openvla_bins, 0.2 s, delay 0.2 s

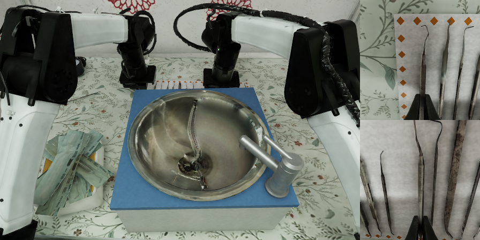R 114 -68 698, -5 63 78, 100 10 -2, 6. L -121 -92 727, 4 53 85, 100 3 -7, 5. Camera 486, -2 -70 -72

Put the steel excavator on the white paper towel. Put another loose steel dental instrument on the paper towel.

128 132 131 128 128 128 0 128 130 130 128 128 128 0
